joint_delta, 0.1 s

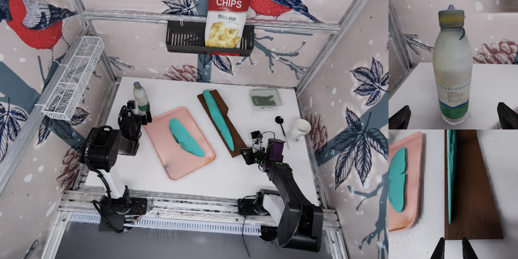R joints -8 55 18 -11 -33 -7, 248 -241 76, 61 49 -63, 35 -87 -33, 17. L joints -5 105 31 68 -6 0, 455 278 131, 99 1 -11, 1 -100 -1, 97. Camera -151 11 969, 50 -2 -87, 0 -100 2

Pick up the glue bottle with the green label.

R501503501490487498499 L500500500500500500500
